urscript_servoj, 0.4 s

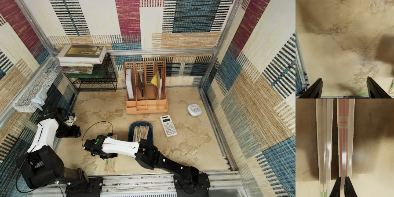R joints 74 150 137 -78 11 73, 165 165 25, 16 -6 -99, 1 -100 6, 9. L joints 23 83 66 -65 4 23, 254 401 129, 13 0 -99, 0 -100 0, 70. Camera -112 -59 915, 63 -1 -77, -3 -100 -1
servoj([1.2988, 2.6100, 2.3894, -1.3652, 0.1876, 1.2799]) # right
rq_move(231) # right
servoj([0.3952, 1.4403, 1.1445, -1.1398, 0.0632, 0.4056]) # left
rq_move(59) # left

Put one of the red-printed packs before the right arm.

servoj([1.2987, 2.5974, 2.4048, -1.3755, 0.1867, 1.2798]) # right
rq_move(255) # right
rq_move(60) # left
